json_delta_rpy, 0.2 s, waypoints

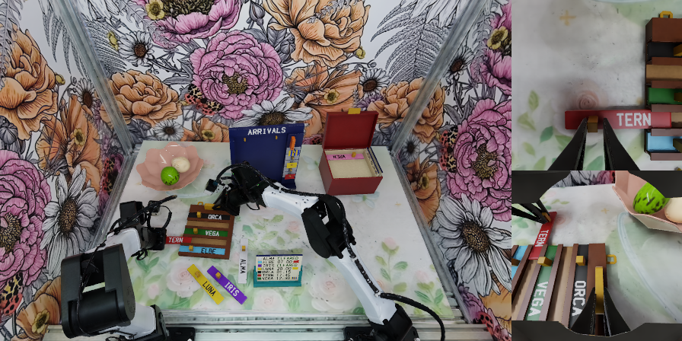R 418 179 33, 6 78 -63, 100 -8 0, 10. L 295 361 27, 45 -5 -89, -7 -100 2, 19. Camera -140 58 887, 65 -2 -76, -1 -100 2

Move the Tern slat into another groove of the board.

{"right": {"position": {"x": 4.0, "y": 0.0, "z": 0.0}, "rotation": {"roll": -0.7, "pitch": 0.3, "yaw": -2.8}, "grip": 0.00}, "left": {"position": {"x": -0.3, "y": -50.0, "z": 0.0}, "rotation": {"roll": 1.6, "pitch": -1.5, "yaw": 1.3}, "grip": 0.20}}
